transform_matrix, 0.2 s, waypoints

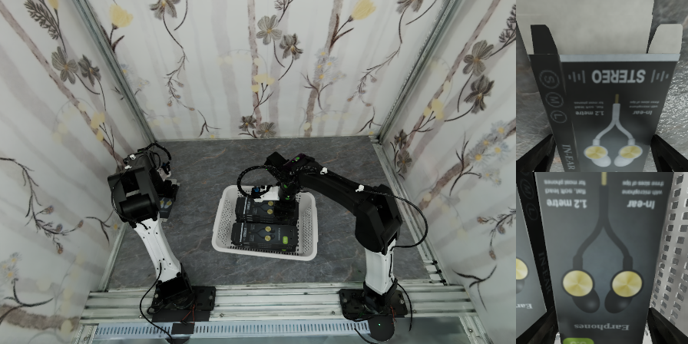R 281 -16 111, 1 14 -99, 100 -8 0, 81. L 376 473 15, -1 0 -100, -6 -100 0, 90. Camera -155 44 883, 61 3 -79, 2 -100 -2
right matrix: 0.082 0.997 0.010 0.281 0.987 -0.083 0.137 -0.016 0.137 -0.001 -0.991 0.111; gripper: 0.081
left matrix: 0.998 -0.064 -0.014 0.376 -0.064 -0.998 0.001 0.473 -0.014 0.000 -1.000 0.015; gripper: 0.090

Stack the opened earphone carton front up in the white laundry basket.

right matrix: 0.085 0.996 0.011 0.281 0.986 -0.086 0.143 -0.016 0.144 -0.001 -0.990 0.128; gripper: 0.080
left matrix: 0.998 -0.059 -0.013 0.376 -0.059 -0.998 -0.009 0.473 -0.012 0.010 -1.000 0.017; gripper: 0.087
